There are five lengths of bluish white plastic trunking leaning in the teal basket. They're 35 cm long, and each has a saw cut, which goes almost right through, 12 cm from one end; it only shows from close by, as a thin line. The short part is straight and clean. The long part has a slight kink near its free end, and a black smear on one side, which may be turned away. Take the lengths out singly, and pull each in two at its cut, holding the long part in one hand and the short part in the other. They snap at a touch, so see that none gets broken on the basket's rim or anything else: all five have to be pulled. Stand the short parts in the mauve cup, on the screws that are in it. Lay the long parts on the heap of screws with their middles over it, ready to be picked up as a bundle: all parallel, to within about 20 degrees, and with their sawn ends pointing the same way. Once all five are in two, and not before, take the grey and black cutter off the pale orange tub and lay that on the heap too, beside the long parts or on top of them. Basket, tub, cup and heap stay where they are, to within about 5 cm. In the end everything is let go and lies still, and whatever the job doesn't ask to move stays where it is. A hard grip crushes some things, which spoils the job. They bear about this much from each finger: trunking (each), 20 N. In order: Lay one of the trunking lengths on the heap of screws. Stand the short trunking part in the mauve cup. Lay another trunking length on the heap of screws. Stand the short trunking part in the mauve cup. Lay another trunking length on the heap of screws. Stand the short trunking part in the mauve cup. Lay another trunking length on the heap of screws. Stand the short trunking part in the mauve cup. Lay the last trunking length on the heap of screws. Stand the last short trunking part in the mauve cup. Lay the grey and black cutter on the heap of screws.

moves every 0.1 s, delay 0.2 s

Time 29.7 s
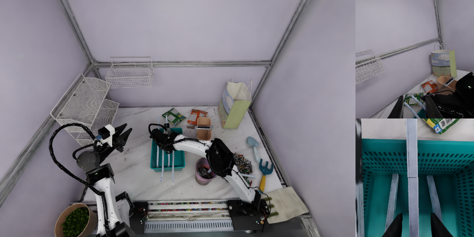C550 R485708375497578562600498508037 L448628345563482576578523441024

R497498499
R498497499
R498497500
R498497500
R499497500
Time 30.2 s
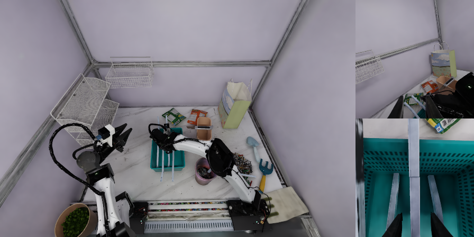C550 R485709375496579562600498508037 L448628345563482576578523441024

R499497500
R499497500
R499497500
R499497500
R499497500
R499497501
R499497501
R499497501
R500498500
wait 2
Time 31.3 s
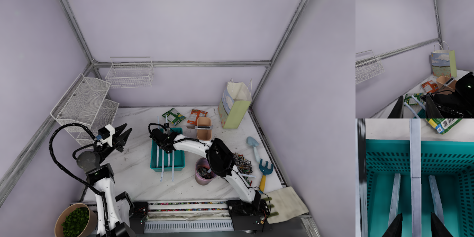C550 R484708375496579562600499509037 L448628345563482576578523441024

R500499500500501499471 L500500500500500500521
R500499500500501499471 L500500500500500500521
R501500500500501499485 L500500500500500500512
R503504499
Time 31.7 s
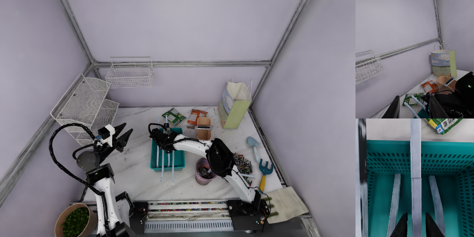C550 R484707375495578562600499509017 L448628345563482576578523441039

R504506499
R503505499
R503505500
R502504500
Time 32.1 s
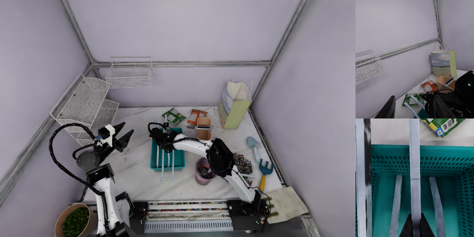C550 R484707375495578562600499509010 L448628345563482576578523441045

R502495501
R502486502
R502464503501497500500
R502445504501494500500
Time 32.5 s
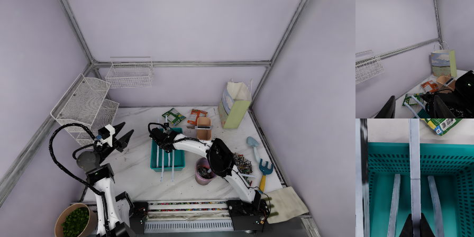C550 R484707375496579561600498508010 L448628345563482576578523441045

R504423503502489500500
R506402503502485502500
R506395504505476504500
R506396503508469505500
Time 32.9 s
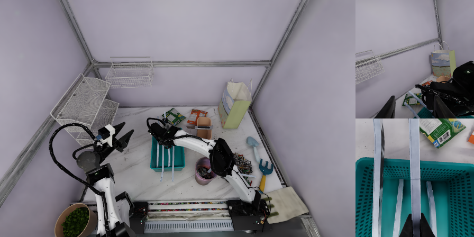C550 R484695376494579562599497513010 L448628345563482576578523441045

R507420498512459503500
R504441495515451502500
R508465488516449500500
R508474486516449501500
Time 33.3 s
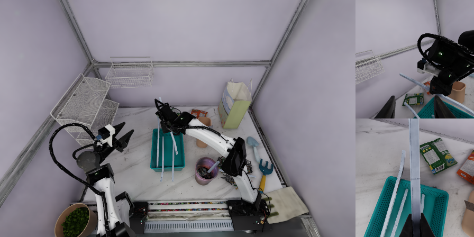C550 R488668379475574563592499538010 L448628345563482576578523441045

R511478481516450502500
R513478478516449503500
R516479475515449504500 L504496486499503500500
R518482473513449504500 L507492471498507500500
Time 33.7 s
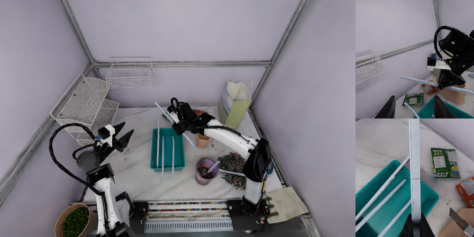C550 R498668375455572552568491573010 L448628345563482576578523441045

R521488471511450504500 L523494468499513499500
R524495468508450504500 L542497470500520499500
R528497462505449505500 L556503479500525499500
R531495457504448506500 L554509489497524499500
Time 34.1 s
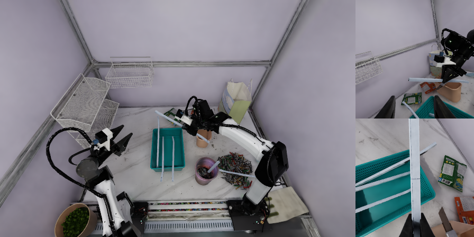C550 R508667372437570535534484593010 L451626339566482573574524438045

R532491453503448508500 L550511496497521499500
R532487452502449510500 L547510500497518498500
R526487461501457509500 L546511511500510499500
R522491467499465508500 L544513523502503499500
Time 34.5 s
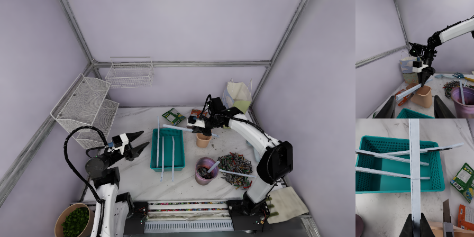C550 R522669366429570508493482598010 L471628331587482546550526417045

R512491479498477507500 L543515534504496498500
R505488491498487507500 L541513539506492497500
R500487494498493507500 L535512533505492497500
R497488493498496507500 L529508524504495497500
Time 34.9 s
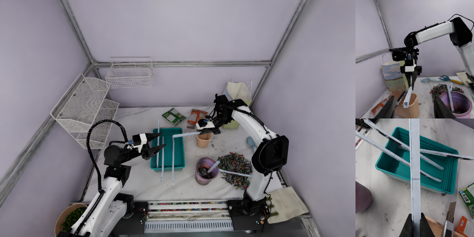C550 R530668362430570489465480592010 L488635334593482533537524410045

R496489491497497507500 L521504517504496498500
R495490491496497507500 L518500512505498497500
R495490492496498507500 L515500509503499498500
R495490493496498507500 L513501507501500499500
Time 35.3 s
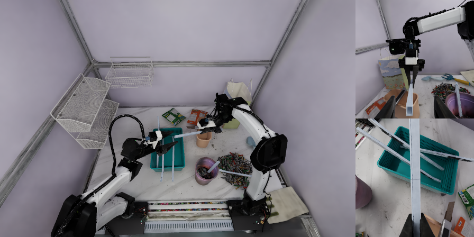C550 R531667363430570487463479590010 L499643342592484535538521410045

R495492494497499507500 L508495503
R496493496498499505500 L504492502503500498500
R497496497498499504500 L502490502504499498500
R498498498 L502490502503500498500
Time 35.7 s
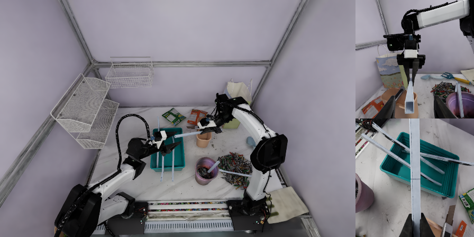C550 R530666361428567485462479590010 L502646343593485535537520409045

L502491502503500499500
L502491502
L502492501
L502494500
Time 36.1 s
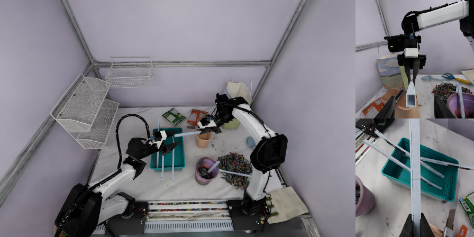C550 R529665361426565483462480590010 L502646344592484535538521410045

L501497500
hold
hold
hold
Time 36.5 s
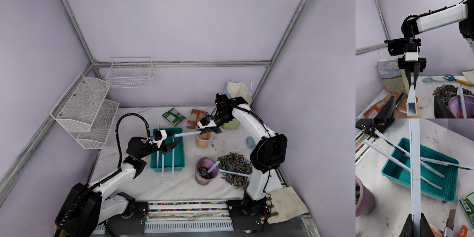C550 R529665361426565483462480590010 L503644344592483534538522410045

hold
L499500502500500500463
L499499503500500500463
L499499503500500500481
hold
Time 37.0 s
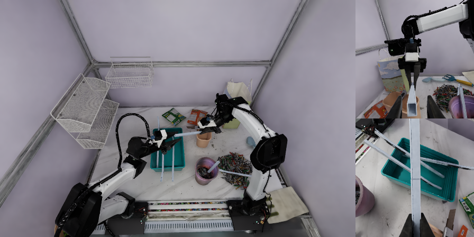C550 R529665361426565483462480590010 L503644344592483535538523410019

hold
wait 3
R502502501 L497499498
R504503502 L495498496
R508506505 L489496492498501500500
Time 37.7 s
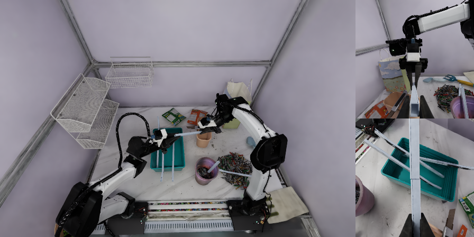C550 R530665361426565483462480590010 L503644345592483535538523410010

R513508507 L484493488497501500500
R515509509496508496500 L486492485495501502500
R513507507491514493500 L494499486490501504500
R514508506484525489500 L515520491477499513500
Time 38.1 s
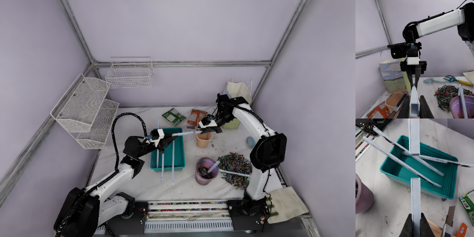C550 R532666363426565484463480591010 L500640343592481534538525411010

R519510507478533486500 L532535496467496520500
R526510506478538486500 L548541492462495527500
R532505505480539486500 L553546491461493533500
R535503502482539487500 L553546489464494538500
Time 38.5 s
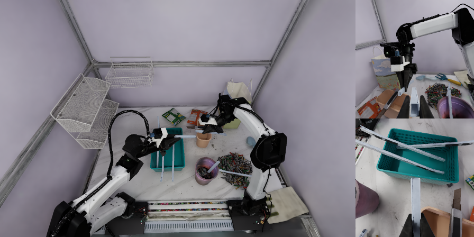C550 R535670365429570489483498598010 L506638337594494532533514407010

R536502502483539488500 L551545486468496540500
R537505501483539488500 L539542483472499542500
R538506501483540488500 L530539479475503542500
R538506500483540488500 L511535480479505541500
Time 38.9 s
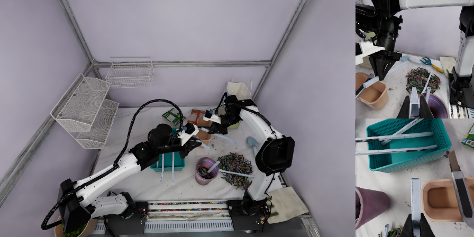C550 R545672366437577499521519596010 L529642332592531525528495404010

R539505499484540488500 L498534479482508541500
R540505496485540489500 L488529484487507535500
R542505493485540489500 L487524487491507530500
R543505488486540489500 L491517492495505520500
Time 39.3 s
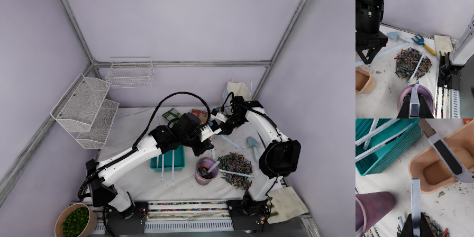C550 R556675367447585506557531576010 L539644329578562512525488404010

R543505485487540489500 L499508498498503512500
R544506478488541490500 L499508498498502508500
R545505475489541490500 L498508496499501506500
R546505471490541490500 L495510495499501505500
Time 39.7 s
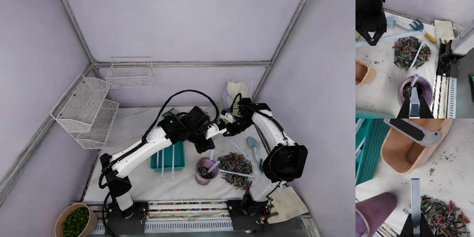C550 R568677365459591511584533543010 L540644330568573507523487403010

R547505469491541490500 L495510494499501505500
R547506464491541490500 L495510495499501504500
R547506460492541490500 L495509495499501504500
R546506457492541490500 L496509496499501504500
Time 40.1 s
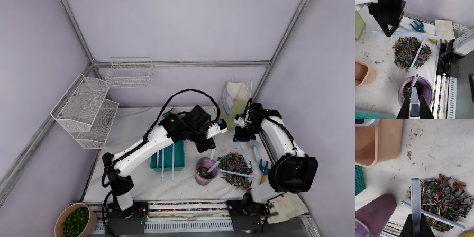C550 R581679356471595514596529502010 L540644330567574506523488403010

R545507454492541489500 L497507497499501503500
R544508454493540489500 L498505498
R544509453493540489500 L499503499
R541511457494540489500
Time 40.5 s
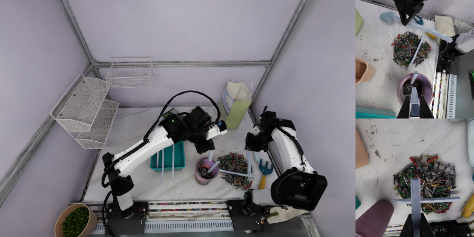C550 R594680344485598515590520460010 L539646329565576505522488403010

R538513461495541489500
R530519468496541488500
R525523473497543487500
R517528485501547485500
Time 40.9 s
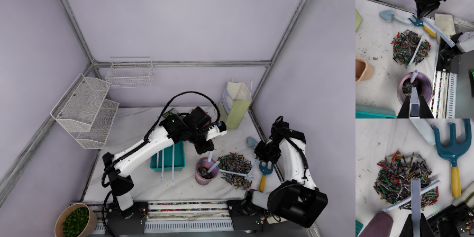C550 R605684331497599512567510427010 L539647328565576505522487403010

R513532494504552482500
R502535504506551482500
R496536510508549482500
R494535510507543483500
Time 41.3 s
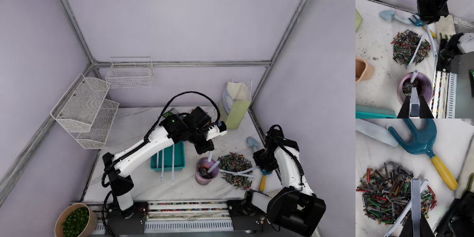C550 R607694325511599505532501405010 L539647328565576505522487403010

R494534508506537485500
R498530506504530486500
R501526504504523488500
R505520499501515489500
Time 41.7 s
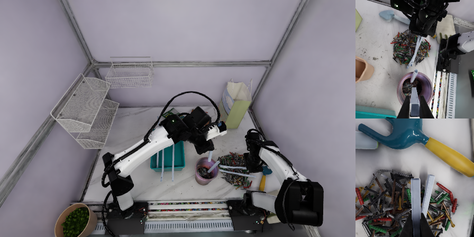C550 R601706328523597498497499400010 L539647328565576505522487403010

R507516494499508491500
R508509494499504492500
R508505494499501493500
R508501496500500493500
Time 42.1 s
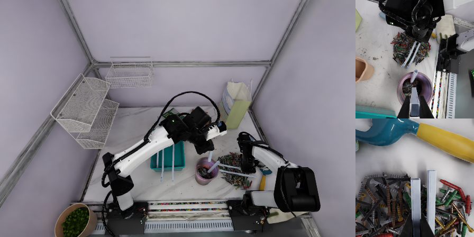C550 R599713328527596494483498402010 L539647328565576505522487403010

R508501495499499493500
R508501494499499493500
R508501494499499494500
R507501495499499495500
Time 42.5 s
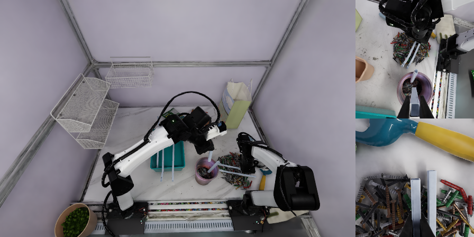C550 R599713328528596494482499402010 L539647328565576505522487403010

R505499498500500496500
R504498500
R502499500
hold
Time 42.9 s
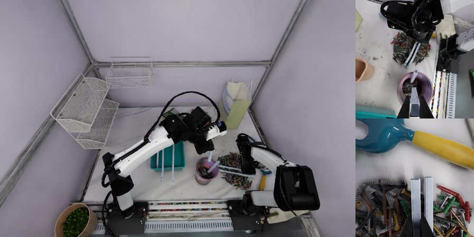C550 R601714327532594492482498402010 L539647328565576505522487403010

hold
hold
hold
hold
hold
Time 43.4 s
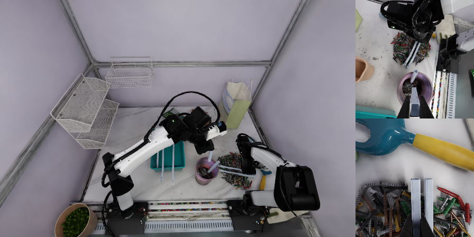C550 R601713327533594493482499402010 L539647328565576505522487403010

hold
R499500500500500501510 L504512504501500499500
R499500500500500501510 L508524507502500498500
R499500500500500501507 L511544510
L512548512504500497500
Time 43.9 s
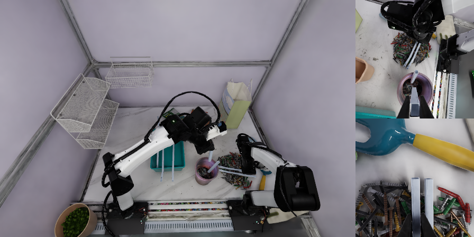C550 R601713327533594493482499402015 L540649329564576505522487403010

R499494498 L509542512505500496500
R499487497 L506535510505500496500
R499476497499499501500 L504525509505500496500
R499466498498498501500 L502522507504500498500
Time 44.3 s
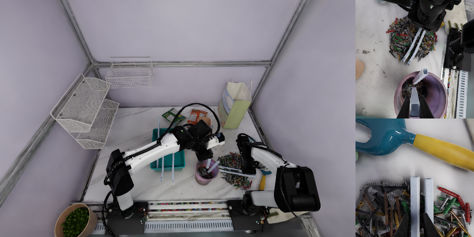C550 R601713327533594494482500402019 L542670330560580502522485404010

R501452510499490504500 L499518505503500499500
R502443518499482508500 L496517503501500501500
R503437527502477510500 L495513503
R501435531504475511500 L496507504
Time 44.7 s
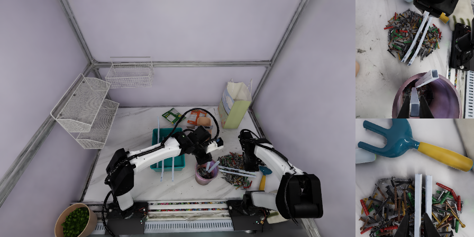C550 R602702329532595497486502401019 L542679330560580502521486403010

R492437533506473512500 L497505504
R484439535507471512500 L496505504
R469453533507471509500 L496505504
R458465530508473506500 L496505503
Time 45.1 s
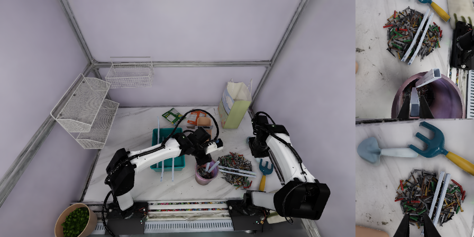C550 R603680342523596514506513401019 L542680330560580502521486403010

R458481520506478504500 L496504503
R464489515504484503500 L497503502
R480494511503491502500 L499501501
R489495509502495502500
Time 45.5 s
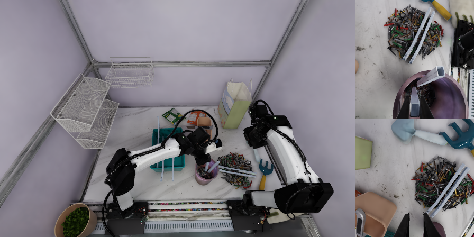C550 R592669349513596525529521407019 L541681330560580502521486403010

R494495509502497502500
R495495509502498501500
R495495508502498501500
R495496508502498501500
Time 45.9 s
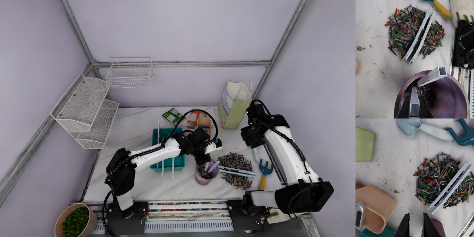C550 R590668349512596526533521408019 L541681331560580502521487403010

R496497506
R497498505
R498499504
R499499503
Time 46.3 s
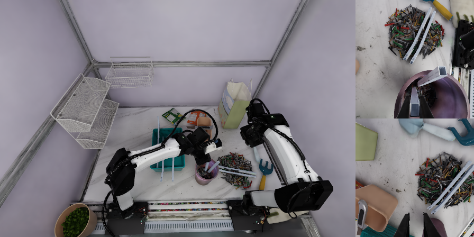C550 R589668351511596527533522408019 L541681331560580502521487403010

R499499502
hold
hold
hold
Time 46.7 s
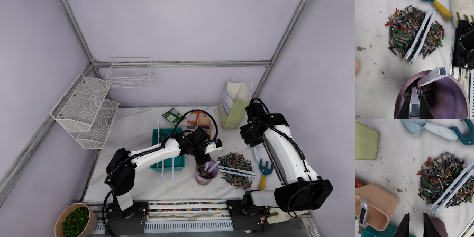C550 R588667351510595528534523409019 L541681331560580502521487403010

hold
R499490501506494503500 L499500500500499500515
R497481501512488506500 L499500500500499500515
R491467503521477511500 L500498500500500500509
R487457503528469514500 L501496500
R479458502526468512500 L499490499
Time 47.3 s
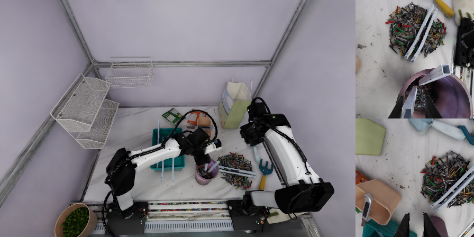C550 R587664352504594534539530413019 L541682331559581503522487403024

R471463501523469510500 L496485497499500500500
R457471502516476504500 L492469496501500498500
R448471503513482499500 L489454495503499495500
R440473503510487495500 L476433498512497484500
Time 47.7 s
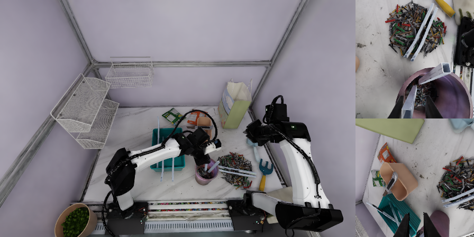C550 R583652352483582554554554435019 L540682331558582502522487403024

R446476504508494492500 L464420502520495474500
R445488507504496490500 L446425503522495471500
R441498509502496488500 L441433506522497472500
R438511507500494488500 L439447501519499476500
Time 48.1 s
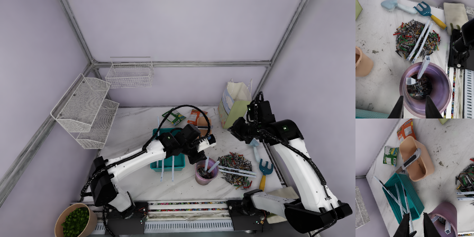C550 R560644351471578556570557457019 L531664329569571513524494403024

R437518505499492487500 L438457493516501479500
R439528503497491487500 L438464481513504481500
R439532504497490488500 L438465472512507482500
R443541502495491487500 L446468469511509483500
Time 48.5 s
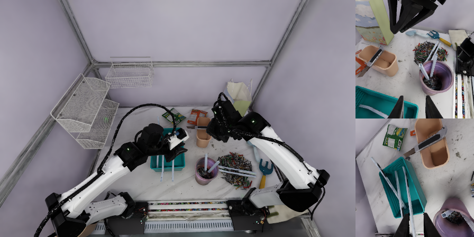C550 R534648351473583549583546469019 L507647330582547532533506406024

R444545502494491488500 L454475467508511485500
R446547502494490487500 L464481471507511487500
R449549501493490486500 L470484475507510487500
R456553498490488483500 L475483477509509486500
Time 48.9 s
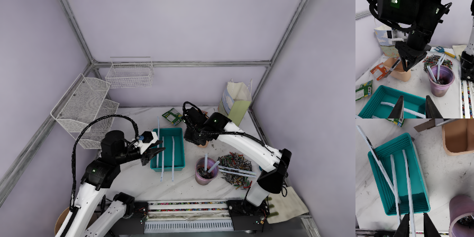C550 R513663349478590537593531479019 L485634326587525543540516410024

R464557494487485480500 L478479477512508484500
R482554493485485479500 L487477482514506485500
R497549490483485480500 L494475488514503488500
R505535494487490485500 L501475489514503489500
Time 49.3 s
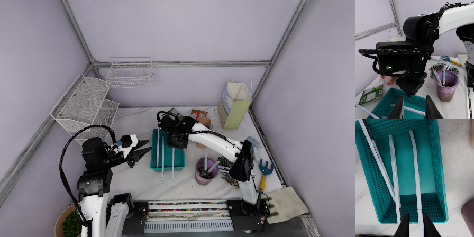C550 R495680350488596526598515490019 L473630324586508550547519414024

R505525499491495490500 L501475491514500490500
R506514501495498493500 L501482493512498489500
R507509500496499495500 L500484494511497489500
R509506498497500496500 L499493498507497491500
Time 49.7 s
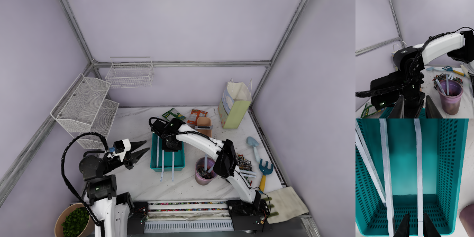C550 R492691349497599515600503500019 L472628322587493548549523416024

R509505499497501496500 L499502502503498493500
R508505499497501496500 L499502503500498495500
R508505499497501496500 L499499502500498496500
R507506499498501497500 L499497502500498497500
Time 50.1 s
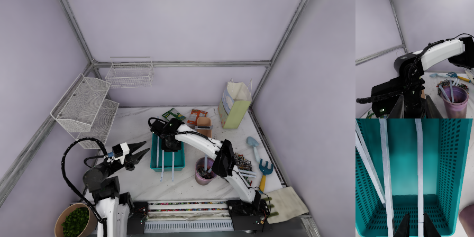C550 R492692349498599514600502501019 L472628322586484549551525418024

R506505500 L498498503499498497500
R505504501 L498500503498499498500
R503503501 L498500503498499498500
R502502500 L499500503
